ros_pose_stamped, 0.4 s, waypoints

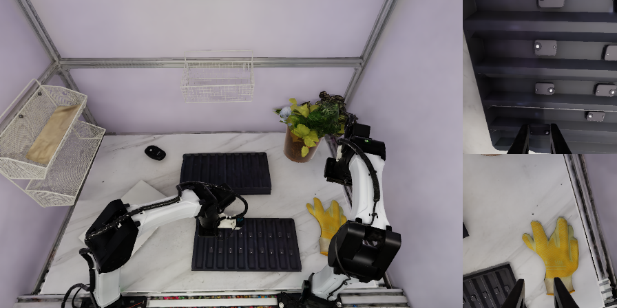R 331 -410 212, 28 -9 -96, -30 -95 0, 27. L 232 4 46, 4 -4 -100, -100 3 -4, 17. Camera -121 -55 905, 63 -2 -77, -2 -100 0
right_pose: {position: {x: 0.3312, y: -0.4102, z: 0.2125}, orientation: {x: 0.977, y: -0.152, z: 0.145, w: 0.023}}
right_gripper: {position: 0.0268}
left_pose: {position: {x: 0.2315, y: 0.0044, z: 0.0464}, orientation: {x: 0.697, y: -0.716, z: 0.028, w: 0.002}}
left_gripper: {position: 0.0167}

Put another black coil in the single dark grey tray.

right_pose: {position: {x: 0.3305, y: -0.4098, z: 0.2121}, orientation: {x: 0.978, y: -0.151, z: 0.144, w: 0.024}}
right_gripper: {position: 0.0267}
left_pose: {position: {x: 0.2294, y: 0.0082, z: 0.0213}, orientation: {x: 0.698, y: -0.716, z: -0.007, w: -0.005}}
left_gripper: {position: 0.0014}
